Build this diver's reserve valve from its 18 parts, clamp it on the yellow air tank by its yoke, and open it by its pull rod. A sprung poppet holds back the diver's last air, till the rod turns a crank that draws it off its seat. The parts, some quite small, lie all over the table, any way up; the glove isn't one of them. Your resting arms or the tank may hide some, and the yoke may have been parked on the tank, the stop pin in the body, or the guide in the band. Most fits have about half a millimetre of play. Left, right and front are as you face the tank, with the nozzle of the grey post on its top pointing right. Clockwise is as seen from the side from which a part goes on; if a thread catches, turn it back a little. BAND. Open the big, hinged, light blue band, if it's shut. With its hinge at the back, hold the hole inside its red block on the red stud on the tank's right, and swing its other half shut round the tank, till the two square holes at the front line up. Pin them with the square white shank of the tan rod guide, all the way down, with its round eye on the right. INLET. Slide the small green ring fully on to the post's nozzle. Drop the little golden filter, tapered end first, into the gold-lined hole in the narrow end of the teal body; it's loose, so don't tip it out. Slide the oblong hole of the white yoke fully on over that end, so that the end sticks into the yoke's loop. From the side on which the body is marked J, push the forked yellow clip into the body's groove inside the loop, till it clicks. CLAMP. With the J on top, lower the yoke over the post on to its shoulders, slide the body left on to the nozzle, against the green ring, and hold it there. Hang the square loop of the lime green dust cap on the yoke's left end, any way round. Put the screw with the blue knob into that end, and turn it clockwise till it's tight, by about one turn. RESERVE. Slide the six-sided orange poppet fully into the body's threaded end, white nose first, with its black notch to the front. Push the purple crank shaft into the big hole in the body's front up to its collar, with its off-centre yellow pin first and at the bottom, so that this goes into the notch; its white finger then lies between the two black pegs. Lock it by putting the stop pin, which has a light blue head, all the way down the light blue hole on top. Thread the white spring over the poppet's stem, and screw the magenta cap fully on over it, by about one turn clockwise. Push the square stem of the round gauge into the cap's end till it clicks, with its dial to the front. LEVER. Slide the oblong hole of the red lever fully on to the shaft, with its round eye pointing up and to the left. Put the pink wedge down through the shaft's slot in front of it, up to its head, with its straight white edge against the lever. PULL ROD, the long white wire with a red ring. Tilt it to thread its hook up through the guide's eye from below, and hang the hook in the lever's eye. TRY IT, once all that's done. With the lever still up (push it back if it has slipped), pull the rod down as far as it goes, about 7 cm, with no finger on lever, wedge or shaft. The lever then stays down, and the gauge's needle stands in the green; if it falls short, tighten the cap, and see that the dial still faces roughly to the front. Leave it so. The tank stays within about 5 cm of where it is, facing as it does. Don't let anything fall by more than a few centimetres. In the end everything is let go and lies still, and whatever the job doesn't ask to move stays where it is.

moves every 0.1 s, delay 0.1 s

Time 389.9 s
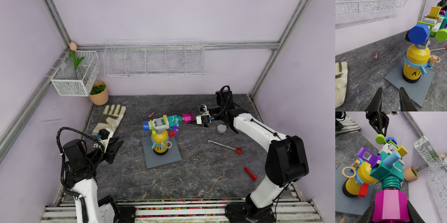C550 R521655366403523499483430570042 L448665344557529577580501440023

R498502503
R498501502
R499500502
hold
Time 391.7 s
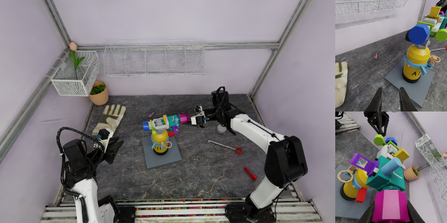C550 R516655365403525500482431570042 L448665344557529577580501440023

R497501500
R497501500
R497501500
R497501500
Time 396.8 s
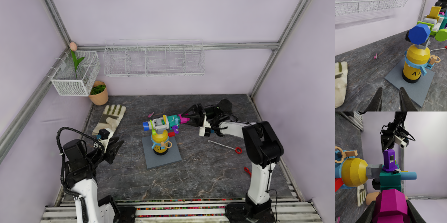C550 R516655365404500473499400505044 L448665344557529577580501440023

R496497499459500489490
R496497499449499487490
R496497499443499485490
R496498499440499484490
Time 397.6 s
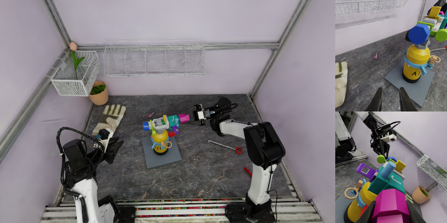C550 R516654365404499473477448582044 L448665344557529577580501440023

R496500499436498483490
R496500498437498483490
R496501498437497483490
R496502497436496483490
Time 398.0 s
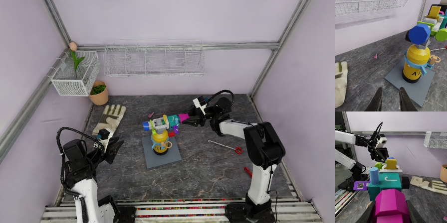C550 R516654365403498474474507596044 L448665344557529577580501440023

R497502497436496482490
R497502496436496483490
R497502496437495483490
R497502496437495483490
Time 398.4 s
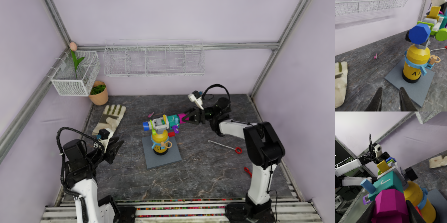C550 R515654366403498475479564574044 L448665344557529577580501440023

R497501495438495483490
R497501495439495483490
R497501495441495484490
R498501495451496487490
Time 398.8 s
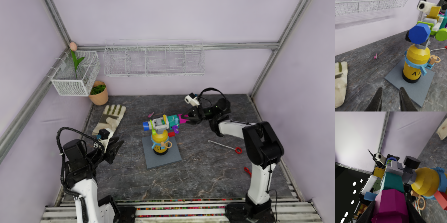C550 R515655365403497475491597523044 L448665344557529577580501440023

R498500495461496489490
R498500495475496493490
R498500495485497496490
R498500495492497498490
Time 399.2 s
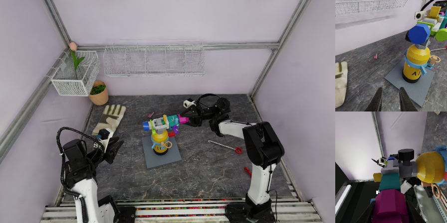C550 R515655365403497475501599486044 L448665344557529577580501440023

R498499495496497500490
R498499495498497500490
R498499495
R498499495
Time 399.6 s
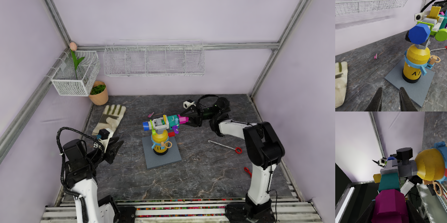C550 R515655365403498475502598481044 L448665344557529577580501440023

R498499495
R498499495
R498499496
R499499496502498501490
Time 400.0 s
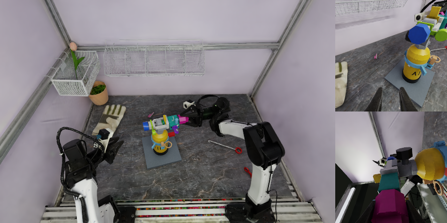C550 R515655365403498475503598480044 L448665344557529577580501440023

R499499496502498501490
R499499496
R499499496
R499499497
R499499497
R499499497
R499499497
R499499498
R499499497502499500526
R499499497502499500526
R499499498501499500522
R505499506
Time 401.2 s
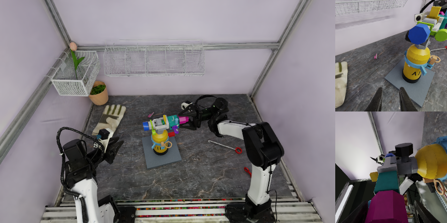C550 R513655362405498470504598482068 L448665344557529577580501440023

R509499511499505501500
R508499511499505501500
R508503509508505503500
R507507506518505504500
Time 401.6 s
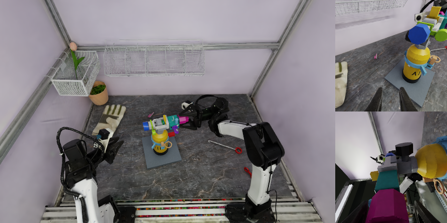C550 R514655363404498471504598483068 L448665344557529577580501440023

R505505504537505510500
R503502503553504514500
R501499502567503518500
R500499502575503520500
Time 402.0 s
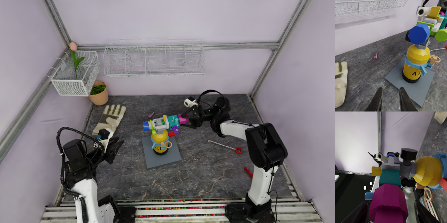C550 R516655363404499473494598518068 L448665344557529577580501440023

R501500503577504520500
R502500503578504520500
R502501503578504520500
R502502503577504520500
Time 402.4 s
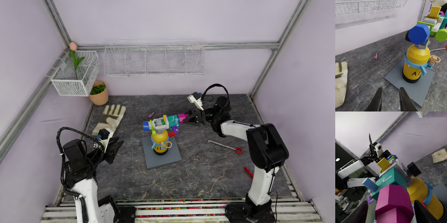C550 R516655363403499474478557579068 L448665344557529577580501440023

R501505503575504519500
R501506504575504518500
R500506504576504518500
R500506504576504518500
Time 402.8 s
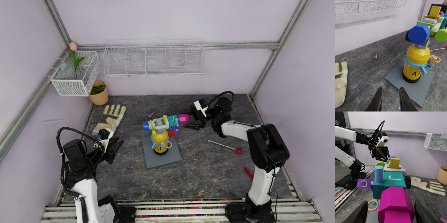C550 R516655364403499475476484596068 L448665344557529577580501440023

R500505503576503517500
R500504503576503517500
R499502503568503516500
R498502503561503514500
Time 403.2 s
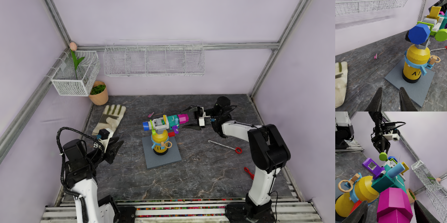C550 R516655364403500476486419557068 L448665344557529577580501440023

R497501503547502511500
R496501503536501508500
R497501503521501505500
R498501503511501503500
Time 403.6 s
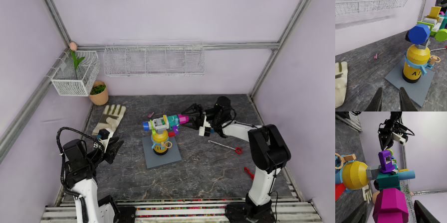C550 R516655364403500477497401512068 L448665344557529577580501440023

R498500503504501501500
R498500503
R498501504
R498501504
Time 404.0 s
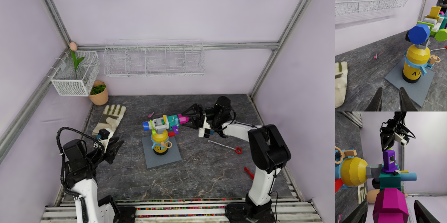C550 R516655364403500478499400504068 L448665344557529577580501440023

R498500503
R498500503
R498501502
R499502501
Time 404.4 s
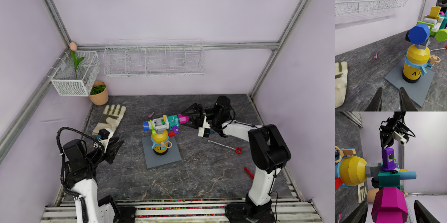C550 R516654365402500478499400505068 L448665344557529577580501440023

R499502500
R499502500
R499502500
R499502500
R499502500
R499502500
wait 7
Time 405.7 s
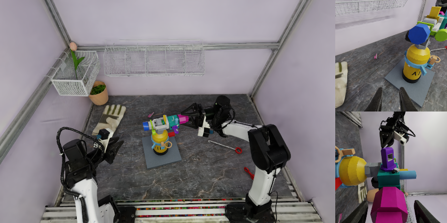C550 R516654365402500478499400505068 L448665344557529577580501440023

hold
hold
R500500499500500500460
R500500500500500500460
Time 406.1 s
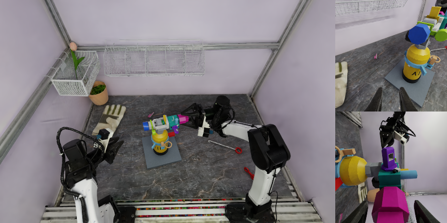C550 R516655365402500478499400506058 L448665344557529577580501440023

R500500500500500500460
R501500500500500500460
R501500500500500500460
R500500500500500500460
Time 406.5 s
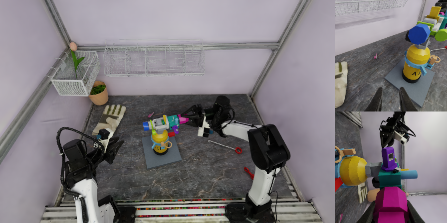C550 R516655365402500478499400506042 L448665344557529577580501440023

R500499499494500498490
R500499499488500496490
R499498499477500493490
R498498499469501491490
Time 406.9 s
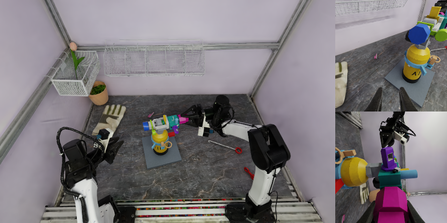C550 R516655365403500478497401511042 L448665344557529577580501440023

R498499499463501489490
R498499499461501488490
R498499499459501488490
R498499499459502488490
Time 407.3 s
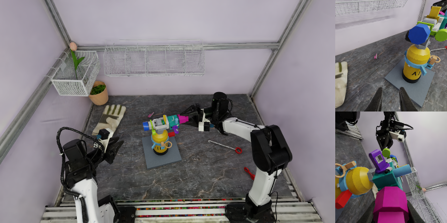C550 R516655365403502476488409540042 L448665344557529577580501440023

R498499499459502488490
R498499499459502488490
R498500499458502487490
R498500499458502487490
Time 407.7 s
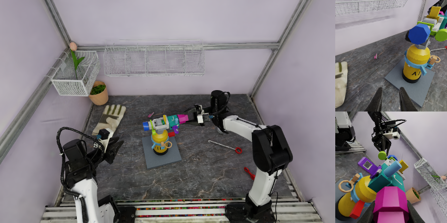C550 R515655365403503474479432570042 L448665344557529577580501440023

R499500498458502487490
R498501498459501487490
R498501498459501487490
R499501498458501487490
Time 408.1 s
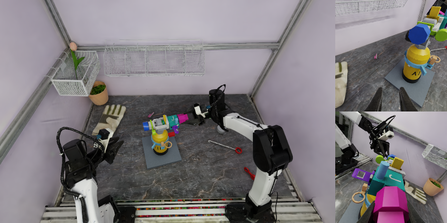C550 R515655365404504474474466590042 L448665344557529577580501440023

R499501498459500488490
R498502499459500489490
R498502499460500489490
R498502499460500489490
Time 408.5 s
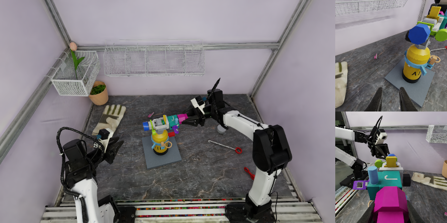C550 R515655365404504473473506596042 L448665344557529577580501440023

R498502498460499489490
R498502498458499489490
R498503498457499488490
R500500500500500500490
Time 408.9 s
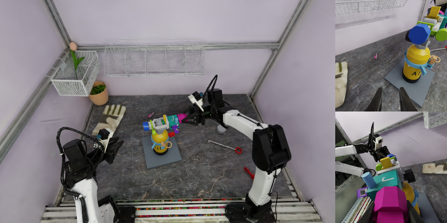C550 R515655365404504472476538589042 L448665344557529577580501440023

R500500500500500500490
hold
hold
hold
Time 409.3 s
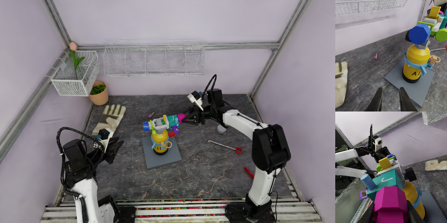C550 R515655365404504472476543587042 L448665344557529577580501440023

R500500500498500499490
R500500500494500498490
R500500500490500497490
R500500500486500496490
R500500500483500495490
R500500500480499495490
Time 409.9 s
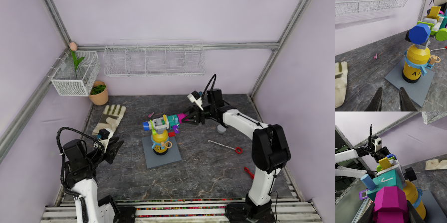C550 R515655365404504472476544587042 L448665344557529577580501440023

R500500500500500500490
R500500500500500500490
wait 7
R500500500500500500527
R500500500500500500527
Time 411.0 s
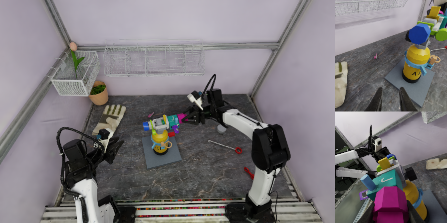C550 R515655365404504472476546586043 L448665344557529577580501440023

R500500500500500500524
hold
hold
hold
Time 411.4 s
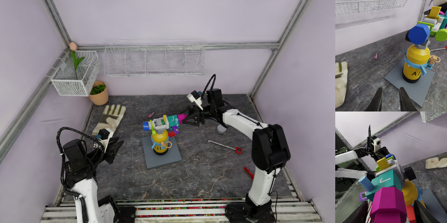C550 R515655365404504472478547585067 L448665344557529577580501440023

R514501498501499499500
R526504497501502497500
R525503497501499496500
R527510500496502487515
R526520497489503478515
